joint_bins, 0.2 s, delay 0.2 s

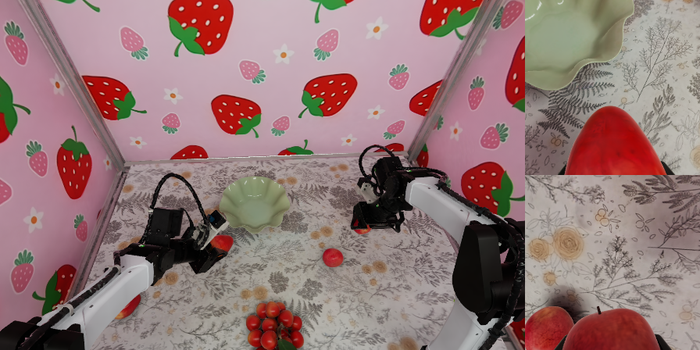R joints 2 105 79 -55 -13 -1, 372 -253 95, 15 23 -96, 9 -97 -21, 51. L joints -12 80 44 -18 28 34, 315 160 114, 42 -57 -71, -81 -58 -1, 52. Camera -48 43 804, 67 -2 -75, -4 -100 -2

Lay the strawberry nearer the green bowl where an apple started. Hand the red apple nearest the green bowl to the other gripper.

118 101 103 146 110 161 107 99 155 157 127 111 108 110
